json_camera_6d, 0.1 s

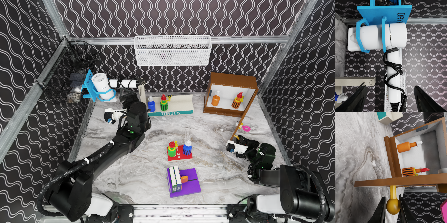R 371 139 902, -18 -54 82, 25 -83 -49, 20. L -187 -66 767, -51 -67 54, 0 -63 -78, 74. Camera 888, -1 -62 -78
{"right": {"position": [0.371, 0.139, 0.902], "rotation": [-0.951, -0.112, -0.287, 0.248, -0.833, -0.494], "gripper": 0.020}, "left": {"position": [-0.187, -0.066, 0.767], "rotation": [-0.859, 0.402, -0.317, -0.005, -0.625, -0.781], "gripper": 0.074}}

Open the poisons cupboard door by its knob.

{"right": {"position": [0.417, 0.155, 0.896], "rotation": [-0.982, -0.058, -0.178, 0.137, -0.873, -0.468], "gripper": 0.014}, "left": {"position": [-0.187, -0.066, 0.767], "rotation": [-0.859, 0.402, -0.316, -0.005, -0.625, -0.781], "gripper": 0.074}}
